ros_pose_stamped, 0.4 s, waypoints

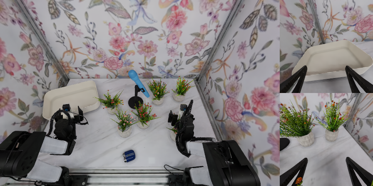R 354 -305 107, 94 -12 -32, -11 -99 4, 94. L 355 360 146, 93 36 -7, 34 -91 -22, 94. Camera -58 -59 794, 64 0 -77, -1 -100 0
right_pose: {position: {x: 0.3538, y: -0.3055, z: 0.1070}, orientation: {x: 0.811, y: -0.035, z: 0.582, w: 0.048}}
right_gripper: {position: 0.0940}
left_pose: {position: {x: 0.3550, y: 0.3595, z: 0.1459}, orientation: {x: -0.731, y: -0.055, z: -0.651, w: 0.199}}
left_gripper: {position: 0.0940}

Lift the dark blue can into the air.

right_pose: {position: {x: 0.2490, y: -0.1773, z: 0.1244}, orientation: {x: 0.922, y: 0.047, z: 0.384, w: -0.028}}
